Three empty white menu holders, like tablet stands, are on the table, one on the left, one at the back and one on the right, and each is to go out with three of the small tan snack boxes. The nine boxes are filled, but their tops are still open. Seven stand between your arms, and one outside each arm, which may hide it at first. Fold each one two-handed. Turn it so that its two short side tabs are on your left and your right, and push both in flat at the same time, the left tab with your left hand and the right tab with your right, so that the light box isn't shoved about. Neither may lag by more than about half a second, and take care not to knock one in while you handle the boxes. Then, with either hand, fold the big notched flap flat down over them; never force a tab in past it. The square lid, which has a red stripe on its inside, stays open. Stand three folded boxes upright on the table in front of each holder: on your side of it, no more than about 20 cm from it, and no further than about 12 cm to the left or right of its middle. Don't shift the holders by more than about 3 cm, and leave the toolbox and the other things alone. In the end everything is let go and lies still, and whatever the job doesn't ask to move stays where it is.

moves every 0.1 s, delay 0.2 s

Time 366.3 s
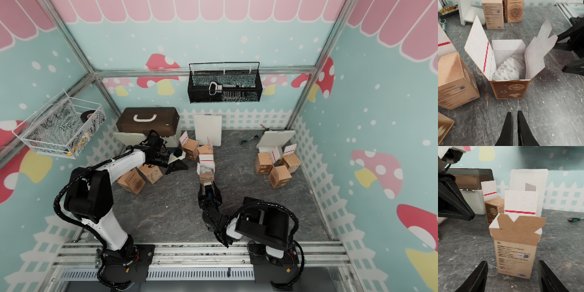C550 R485670334478508597597499522049 L459667353587550499500498400003

R499527487485469488481 L512513500499500501500
R499528486485468488500 L512516501
R500529485485467487500 L511517503
R499523489487465487500 L511514506
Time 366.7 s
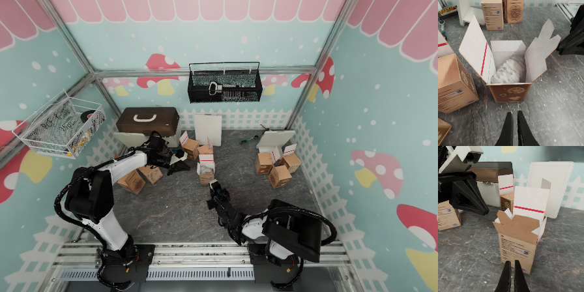C550 R489669333455516588589501545003 L462669352587549499499498400003

R496516492488464488500 L510512507
R498518492488463488500 L510509507
R499520490488462488500 L510507507
R502526489486461487500 L509506507
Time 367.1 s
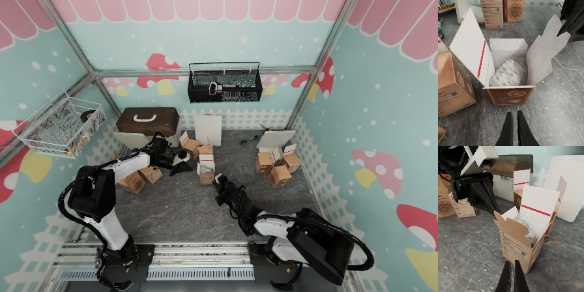C550 R492668335436522573575501566003 L464671353587549498500497400003

R505529489484461487500 L508505507
R506527490483462488500 L507504507
R508528490482463489500 L507503506
R510526490482465490500 L506503506
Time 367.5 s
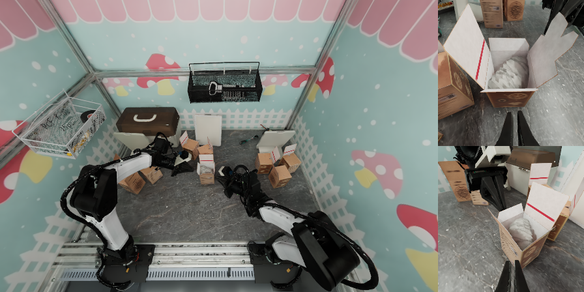C550 R496668340421532552555499584003 L465672353587550498500496400003

R511523491482466492500 L505503506
R510518496484468493500 L505503506
R508515497485471495500 L504503506
R505515489485477497500 L504502505
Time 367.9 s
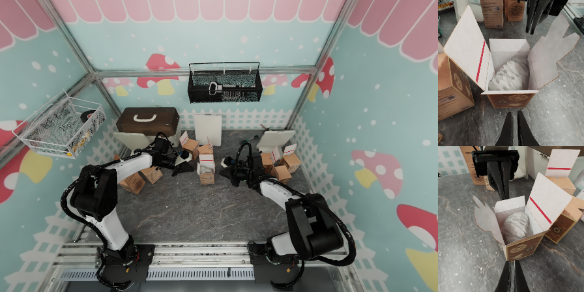C550 R500669348414543527530499595003 L466673353587550498500496400003

R501516484487483498500 L502500504
R497517484488487498500 L501499503
R495514490490490498500
R495512495491492499500
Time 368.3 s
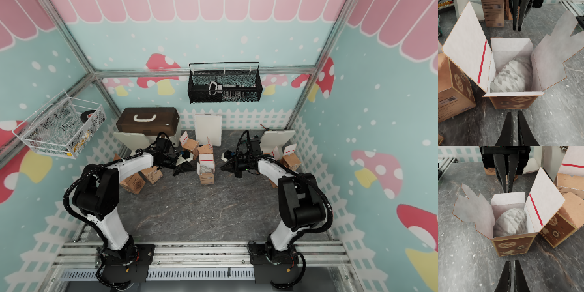C550 R502670353413549510511499599003 L467673354586551499500497400003

R496512494491493499500
R496513493491494499500
R496513493491495499500
R496513493490495499500
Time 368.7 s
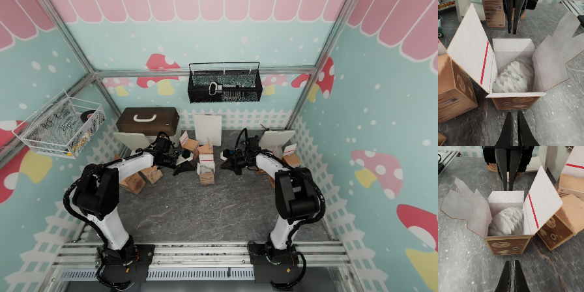C550 R501671356414550507506495600003 L467673355586551499500498400003

R495513494490496499500
R496513492490496499500
R497513488489497499500
R498513487488497499500
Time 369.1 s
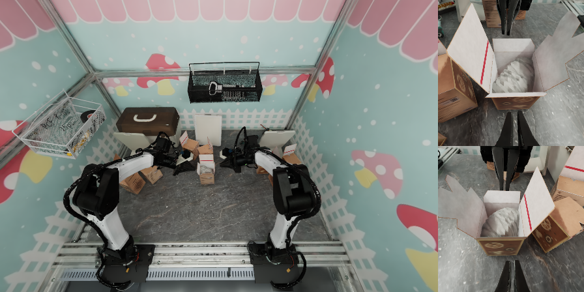C550 R501671359414550506503493600003 L467673355586551499500498400003

R498513487488498499500
R498513487488498499500
R498513487488498499500
R498511487489498499500
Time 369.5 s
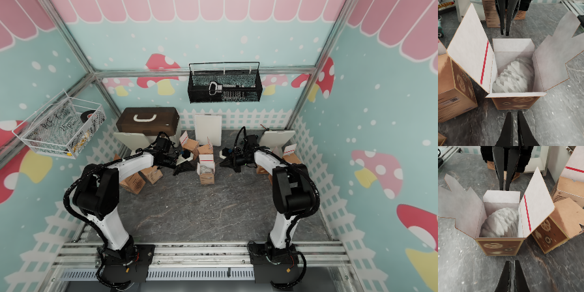C550 R501671359414550506502492600003 L467673355586551499500498400003

R499507489491499499500
R500502491493499500500
R500500494495500500500
R500500496
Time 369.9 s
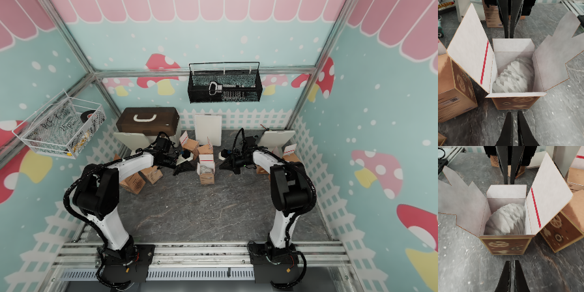C550 R500674357414552501501499600003 L467673355586551499500498400003

R500500498
hold
hold
hold
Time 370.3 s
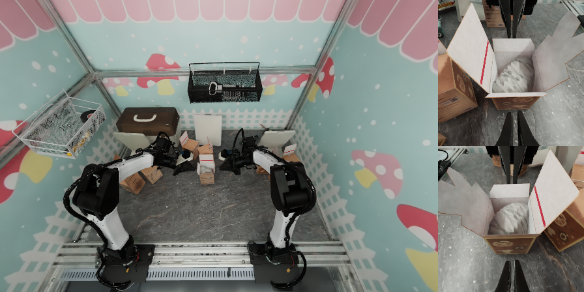C550 R500674355415552499501502600003 L467673355586551499500498400003

hold
R494498503501500501500 L503499498501499499500
R488496505502500501500 L505498498502498499500
R485492505 L510490501503498498500
R485489505 L512481504505498498500
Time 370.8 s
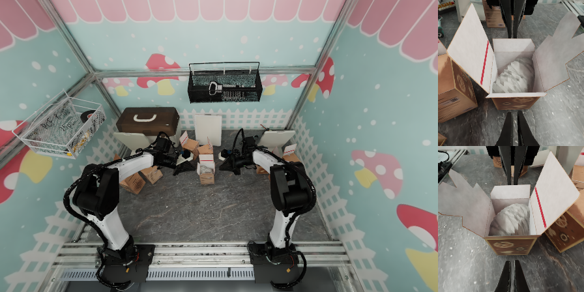C550 R500674355414552499500503600003 L467673354586550499500497400003

R488485505503501500500 L512474505505498498500
R490482504503501500500 L511471505505498499500
R494488501502500499500 L507478503504499499500
R497493499501500499500 L503489499502499500500
